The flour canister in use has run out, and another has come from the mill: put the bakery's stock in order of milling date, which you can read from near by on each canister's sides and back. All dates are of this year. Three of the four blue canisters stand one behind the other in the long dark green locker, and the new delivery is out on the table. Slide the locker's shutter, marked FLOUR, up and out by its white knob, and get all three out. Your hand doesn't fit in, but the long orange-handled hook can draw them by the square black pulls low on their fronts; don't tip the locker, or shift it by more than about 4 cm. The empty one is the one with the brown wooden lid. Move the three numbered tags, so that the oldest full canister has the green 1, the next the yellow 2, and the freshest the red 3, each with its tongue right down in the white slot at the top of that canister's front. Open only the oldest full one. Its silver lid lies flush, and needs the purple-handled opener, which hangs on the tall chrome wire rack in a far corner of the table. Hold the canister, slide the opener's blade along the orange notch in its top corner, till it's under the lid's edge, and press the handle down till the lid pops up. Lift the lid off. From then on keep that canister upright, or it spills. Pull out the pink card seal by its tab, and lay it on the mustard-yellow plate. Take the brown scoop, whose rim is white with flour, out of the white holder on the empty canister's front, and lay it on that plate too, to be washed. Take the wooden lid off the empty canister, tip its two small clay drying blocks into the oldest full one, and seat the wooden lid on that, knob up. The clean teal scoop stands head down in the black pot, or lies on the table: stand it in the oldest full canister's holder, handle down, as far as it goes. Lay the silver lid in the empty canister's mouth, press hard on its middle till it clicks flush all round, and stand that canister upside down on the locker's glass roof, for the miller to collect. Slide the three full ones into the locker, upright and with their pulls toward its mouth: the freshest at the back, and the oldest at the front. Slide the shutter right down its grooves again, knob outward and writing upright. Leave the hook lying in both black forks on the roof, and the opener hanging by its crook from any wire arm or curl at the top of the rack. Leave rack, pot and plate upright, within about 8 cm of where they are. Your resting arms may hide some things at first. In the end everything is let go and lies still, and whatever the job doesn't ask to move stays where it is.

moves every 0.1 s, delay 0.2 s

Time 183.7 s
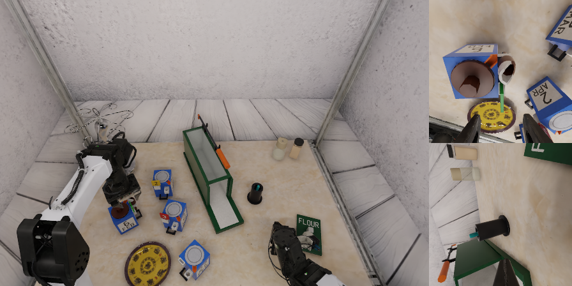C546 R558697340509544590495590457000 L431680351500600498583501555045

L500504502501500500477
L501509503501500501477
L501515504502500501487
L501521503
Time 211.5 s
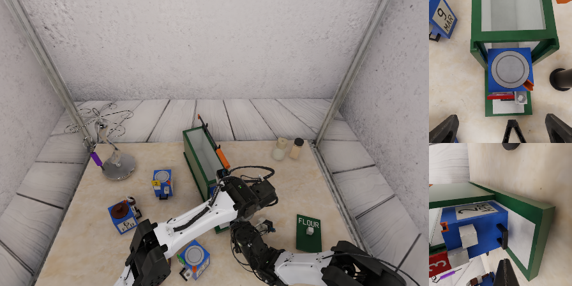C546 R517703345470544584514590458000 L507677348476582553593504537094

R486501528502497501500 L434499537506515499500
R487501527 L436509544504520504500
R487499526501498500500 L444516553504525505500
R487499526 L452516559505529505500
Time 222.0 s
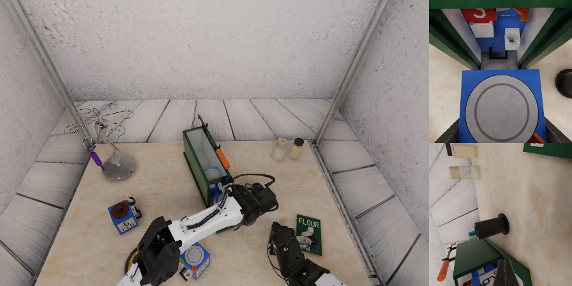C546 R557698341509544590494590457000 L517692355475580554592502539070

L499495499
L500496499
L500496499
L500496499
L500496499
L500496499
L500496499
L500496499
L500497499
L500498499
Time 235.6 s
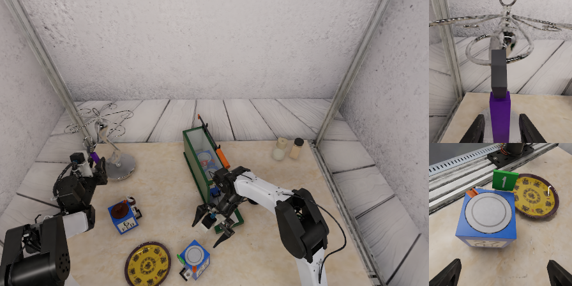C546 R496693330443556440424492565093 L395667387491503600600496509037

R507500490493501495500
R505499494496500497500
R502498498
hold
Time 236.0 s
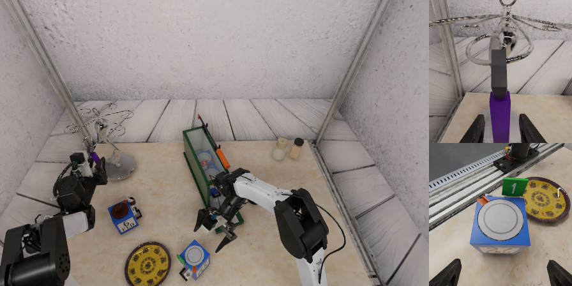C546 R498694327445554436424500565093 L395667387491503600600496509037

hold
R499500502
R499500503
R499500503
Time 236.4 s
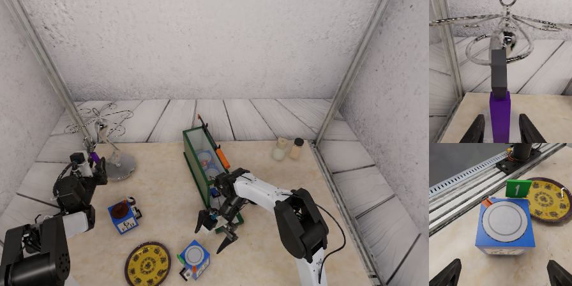C546 R498693326445553435424502565093 L395667387491503600600496509037

R499500503
R499500502
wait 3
R496504499 L500499500500500500464
R493508497502500500500 L500500500500500500464
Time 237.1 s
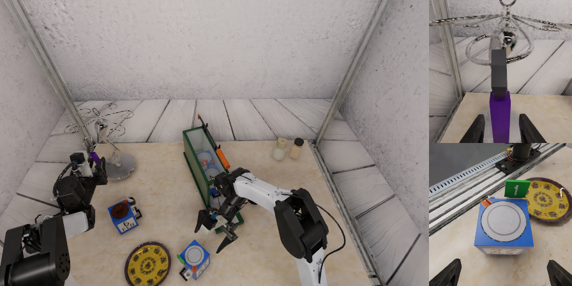C546 R498693326445553436424501565093 L395667387491503600600496509037

R486515493503501501500 L500500499500500500485
R481521489503502501500 L500500499500500500485
R481521486 L501500499500500500485
R480515488502502502500
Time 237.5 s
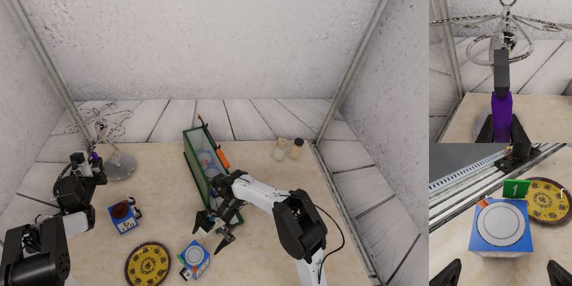C546 R496697324446554436424501565093 L395667387491503600600496509016

R480510491503503503500
R480507492503503504500
R486505490501502503500
R492500488500500502500
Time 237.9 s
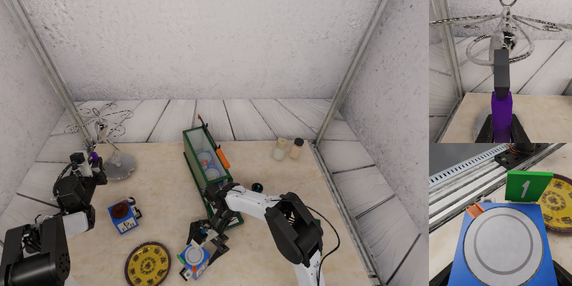C546 R491704319447555436424502565093 L395667387491503600600496509016

R496496492
R498494495
R499493498
R499493498
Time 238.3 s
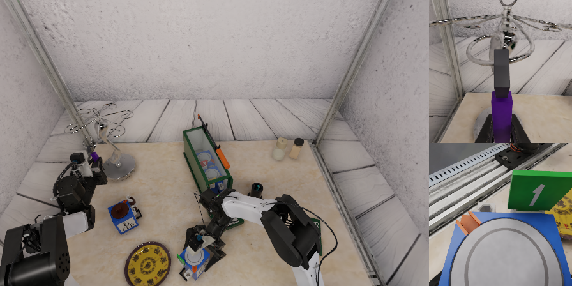C546 R489706316447555435424503565093 L395667387491503600599496509016

R499493498
R499493498
R499493499
R499493500
R499495500
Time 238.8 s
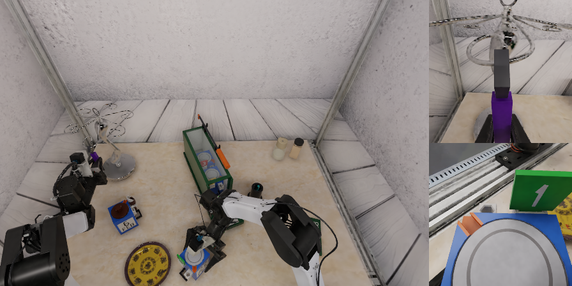C546 R489706316447555435424502565093 L395667387491503600599496509016

hold
hold
hold
hold
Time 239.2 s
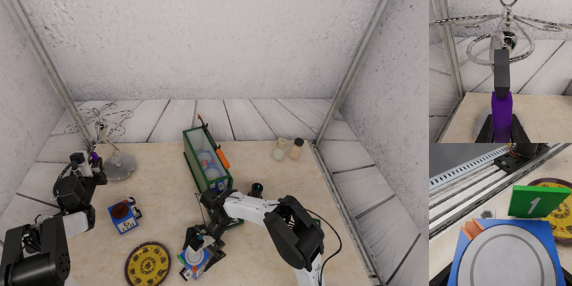C546 R489704316445554436424500565093 L395667387491503600599496509016

R500501500500500500460 L500496500501501500490
R500501500500500500460 L500493501502501501490
R500501500500500500460 L500488500503501501490
R500501500500500500460 L500483500504501501490
R500501500500500500460 L500479498505500501490
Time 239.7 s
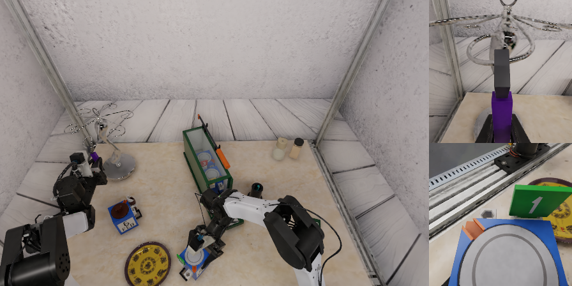C546 R489704316445554436424500565070 L395667387491503600599496509016

R500501500500500500460 L501476495506500502490
L501478492505500502490
L500482489504500501490
L500487487503500501490
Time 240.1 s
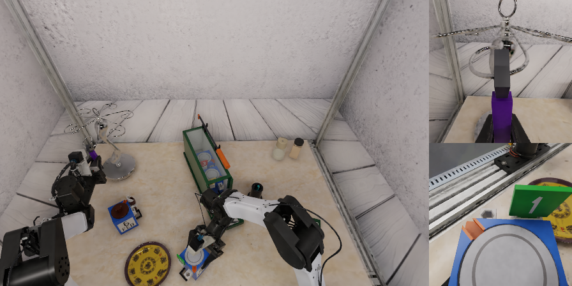C546 R489704316445554436424500565070 L396662386491500600600497509016

L499490486
L498492485502499501490
L497492485
L498492485
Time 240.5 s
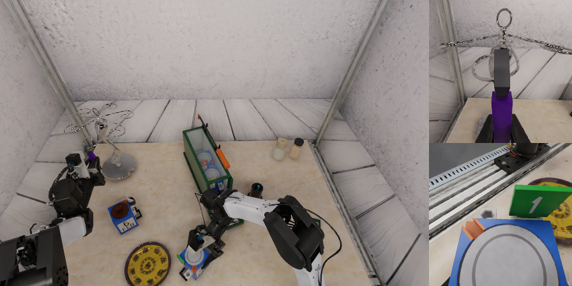C546 R489704316445554436424500565070 L396660382490498599599497510016

L498492485502499501490
L499492474
L500492464
L515500448497509506490
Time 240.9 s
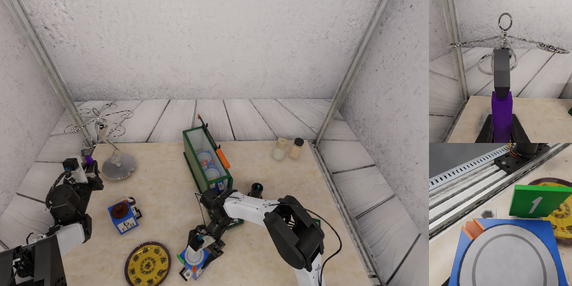C546 R489704316445554436424500565070 L397660376489498599599497511016

L531509440491520513490
L555526434483535523490
L573541432476546530490
L581551429471551533490
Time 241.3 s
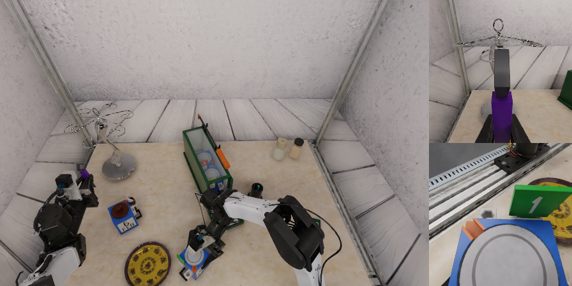C546 R489704316445554436424500565070 L403658357498500600600507502016

L581557423468551533490
L573551418469550534490
L569540412472550538490
L567532409476552542490
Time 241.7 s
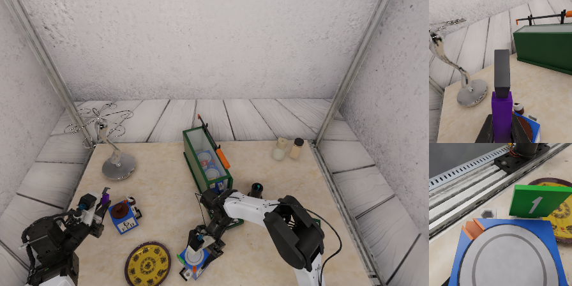C546 R489704316445554436424500565070 L422669340532529590586532460016

L565528408478554545490
L556527415482552546490
L542526426486546545490
L529523441492539542490
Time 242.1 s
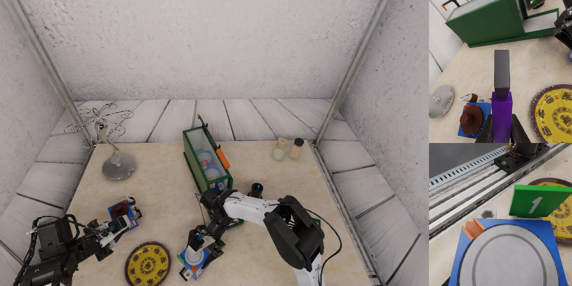C546 R489704316445554436424500565070 L443673320551559562538549422016

L524519454496535539490
L525511462502536536490
L527508467505536533490
L531508468505537531490
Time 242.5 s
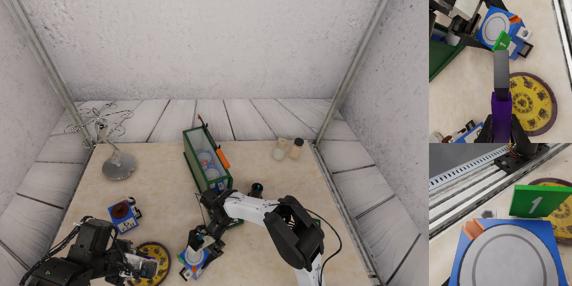C546 R489704316445554436424500565070 L458679302547581533476549416016

L533508467504538529490
L535507465504539528490
L536507463503541528490
L535506460503544529490
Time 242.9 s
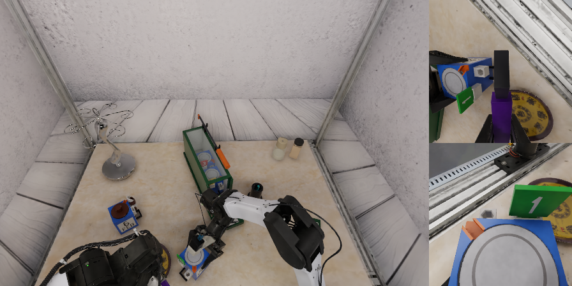C546 R489704316445554436424500565070 L472683290532593516427535441016

L533507459502546530490
L526507471500540524490
L518509484498533519490
L507510504495520511490
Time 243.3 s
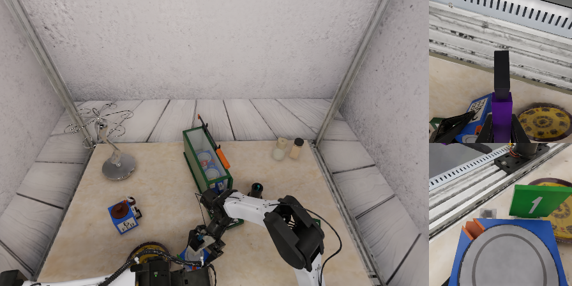C546 R489704316445554436424500565070 L488687278510599507402512483016

L505510515493513505490
L500508519493507502490
L499508517494505502490
L497508509494502504490
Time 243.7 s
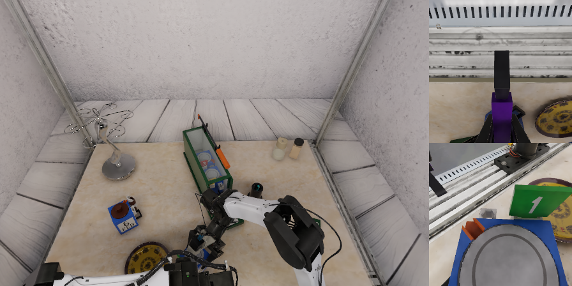C546 R489704316445554436424500565070 L492691283506600504400506496015

L495509505494499505490
L494508500494499505490
L493506497495500505490
L492505494495501505490
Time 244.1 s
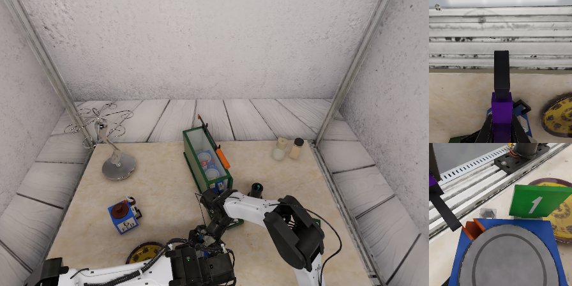C546 R489704316445554436424500565070 L492692287508600504400508495016

L492505494495501506490
L492504494495501506490
L492504494495501505490
L492503495496500505490
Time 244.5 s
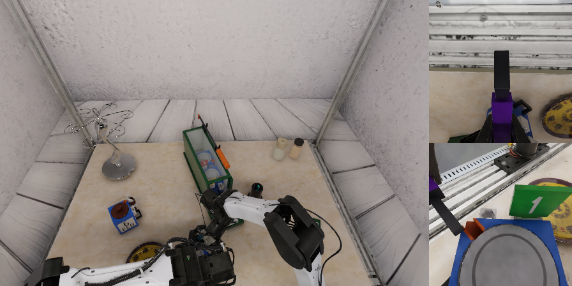C546 R489704316445554436424500565070 L493692287508600503400508495016

L494501496497500504490
L495501498498500503490
L497500499
L497500499
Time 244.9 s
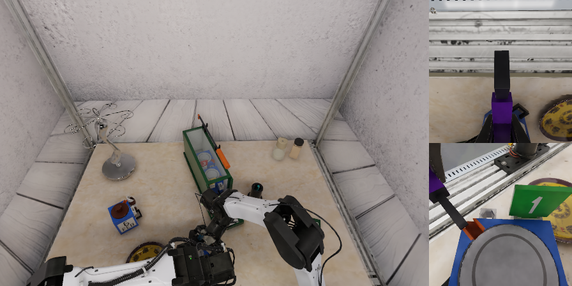C546 R489704316445554436424500565070 L491693286505600500400505496016

L497500499
L498500499
L498500499
hold
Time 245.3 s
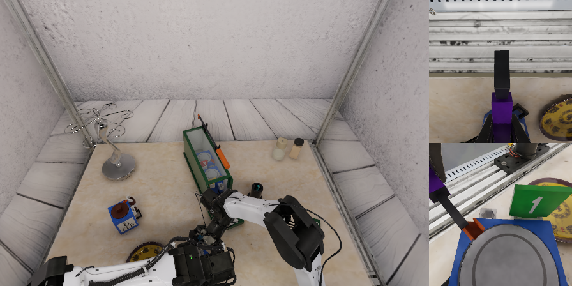C546 R489704316445554436424500565070 L491693286504600500400504496015

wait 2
L499501500499497500490
L499501501499495500490
L500502502499493501490
L499503502500492501490
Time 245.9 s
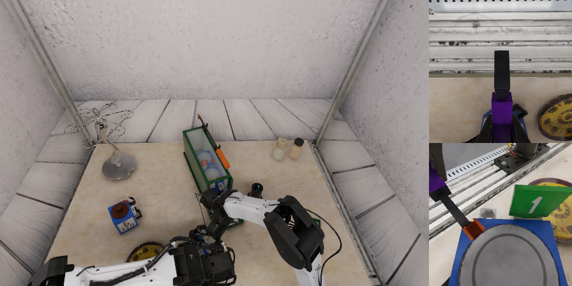C546 R489704316445554436424500565070 L491693286504600499400504495015

L499506502500494503490
L498508502500496504490
L498510502500497505490
L498512502500498505490
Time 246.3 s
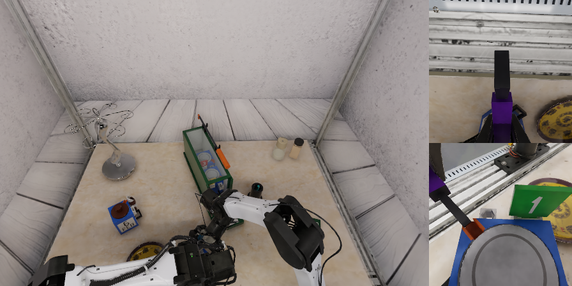C546 R489704316445554436424500565070 L491693286503600498400503491015

L498511502500498504490
L498510503501498503490
L498508503
L498507503
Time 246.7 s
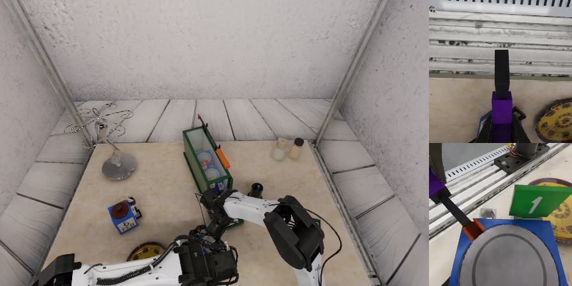C546 R489704316445554436424500565070 L492694286501600497400501491016

L497507503
L497507503
L498507503
L497507503
L496507502
L495506502
L495506502
L494507502
L494507502
L494506502
L494506502
L494506502
L494506502
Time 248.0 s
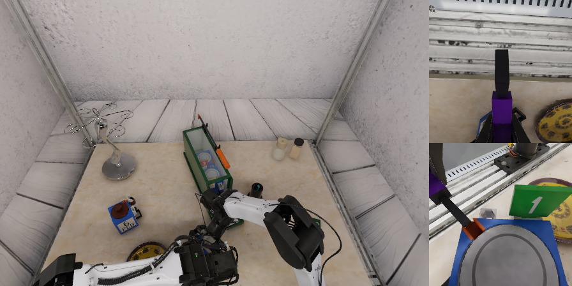C546 R489704316445554436424500565070 L492694286501600497401501490016

L494506502
L494506502
L494506502
L494505504
L494505506501498502490
L494505507501497502490
L494505509501497502490
L497505508502498502490
L497504505502499502490
L498504504503499502490
L499503504503500502490
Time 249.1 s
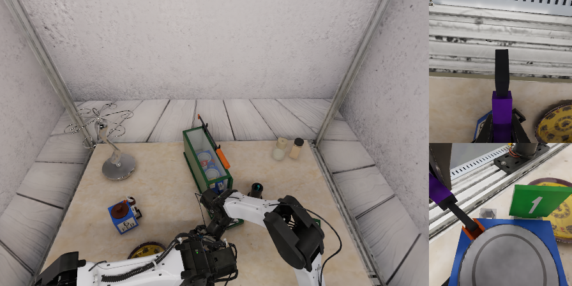C546 R489704316445554436424501565070 L491696287500600495401500488016

L499503504503500502490
L499503504503500502490
L499503504503499502490
L499503504503500502490
L499503504503500502490
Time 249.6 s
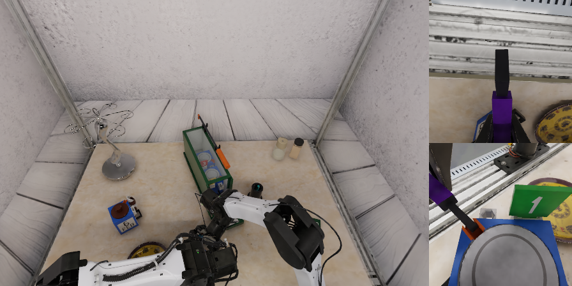C546 R489704316445554436424501565070 L491696287499600495401499487016

L499503504503500502490
L499503504503500502490
L499503504503500502490
L499503507503500501490
L499503509503500501490
L499503511503501501490
L499503514503501501490
L499503516504501501490
L500503518504501500490
L500503518505501500490
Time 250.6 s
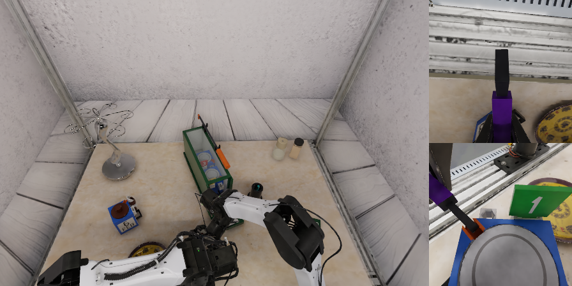C546 R489704316445554436424501565070 L491695288500600493401499487016

L500503518505500501490
L500503516505500501490
L500503514505500501490
L499503513506500501490
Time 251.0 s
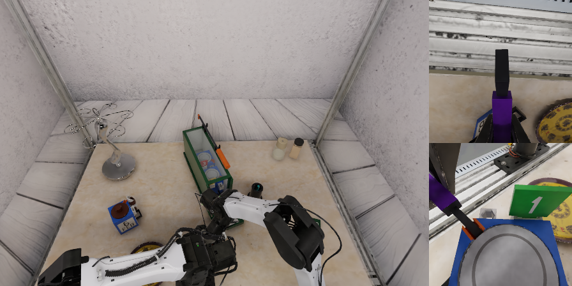C546 R489704316445554436424501565070 L491695289500600492401499487016

L500503512506501501490
L499503512506501501490
L499503512506501501490
L500503512506500501490
L500503512506500501490
L500504513509500501490
L500504514512500500490
L501505517518498500490
L502505519524497500490
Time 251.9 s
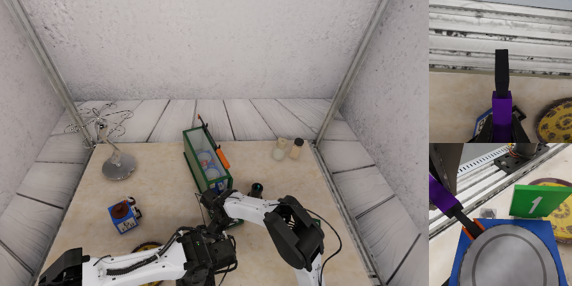C546 R489704316445554436424501565070 L491696290500600493401499487016

L502505520528497499490
L502504521529496498490
L502503521529496498490
L502502521529496497490
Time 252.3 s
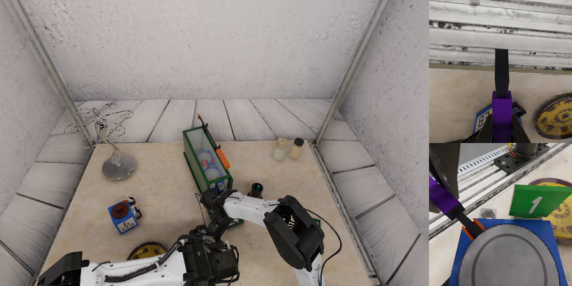C546 R489704316445554436424501565070 L491697290498600509401499488016

L502500521529496497490
L503499522529496496490
L502498520526496496490
L502497519523496497490
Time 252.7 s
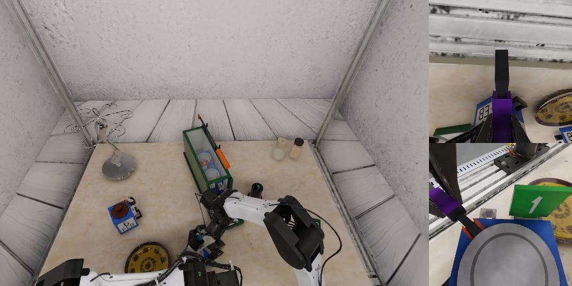C546 R489704316445554436424501565070 L491699291496596529401500488016

L502497516518497497490
L502497512513498498490
L501498509508500498490
L500498506506500499490
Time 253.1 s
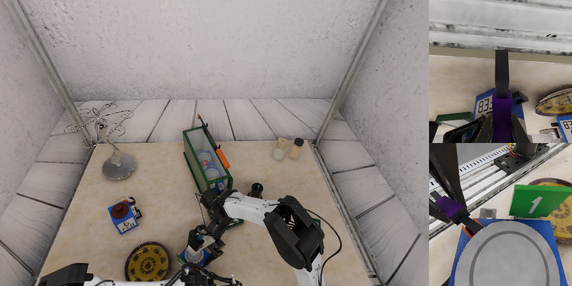C546 R489704316445554436424501565070 L491700293496591540401501486016

L500498506505500499490
L500498506505500499490
L501498506505501499490
L501498506505501499490
L501498506505501499490
L501498506505500499490
L501498506505500499490
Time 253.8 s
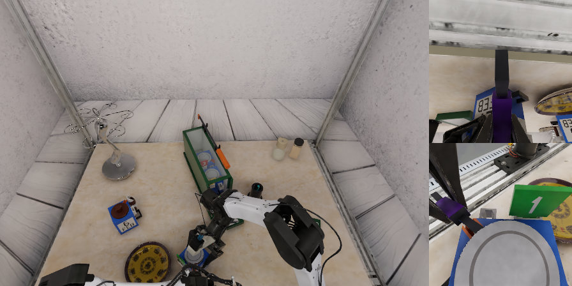C546 R489704316445554436424501565070 L491700293496591541401501487016

L501498506505500499490
L500498502501500499490
L500497498497500499490
L499497488488501499490
L498496479480501500490
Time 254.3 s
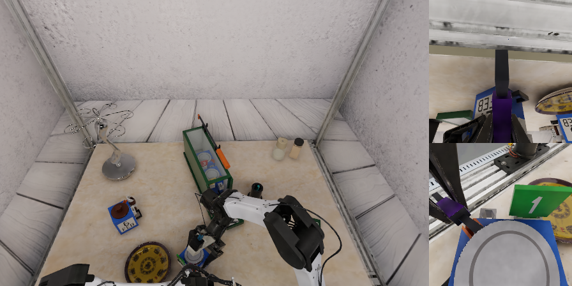C546 R489704316445554436424501565070 L491700293496591541401501487016

L498494472475501500490
L498493465472501500490
L498492459475501499490
L499491457479500499490
L495482456482499500490
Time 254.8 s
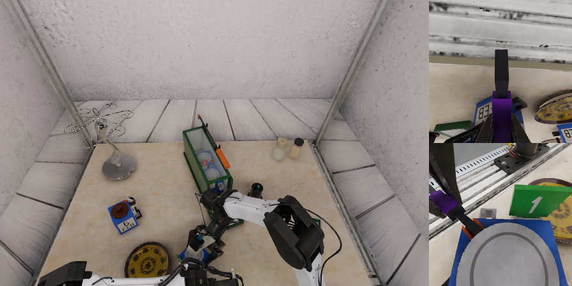C546 R489704316445554436424500565070 L491700288497597525401500487016

L492474455483498502490
L489463466486490495490
L489456479488482486490
R500500500500500500524 L483456502491469474490
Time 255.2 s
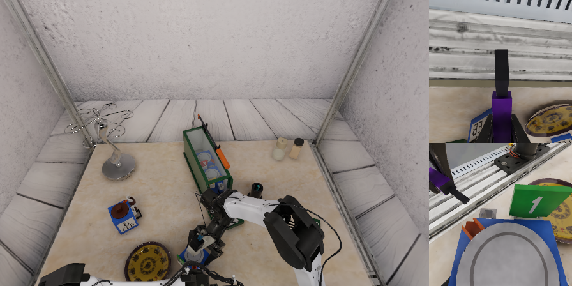C546 R489704316445554436424500565070 L489697279492599512401494485016

R500500500500500500524 L479460521494460466490
R500500500500500499522 L472468534495455465490
R499497499 L475470537496456464490
R499496500 L478471535495459464490
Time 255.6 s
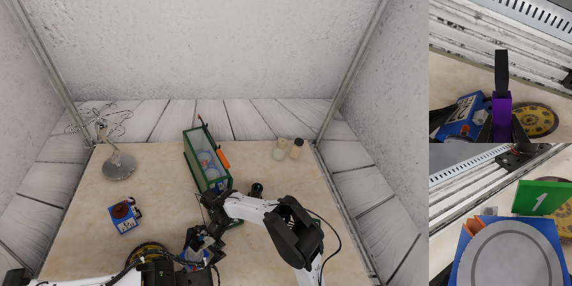C546 R489705316446555436423500564093 L477686285513599511415517450016

R499495500 L478470534496461464490
R503492502 L481468535497464462490
R508489504 L483465536499466461490
R516482508497500500500 L484463540502468459490
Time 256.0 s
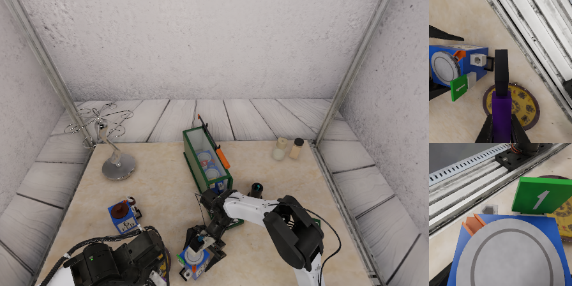C546 R489705316446555436423500564093 L462680297532592523459536416016

R522477512497499499500 L484460543507471458490
R526472516497499500500 L482458549513473458490
R527472515497498499500 L480454554520475459490
R526473508502493493500 L474449560526475460490
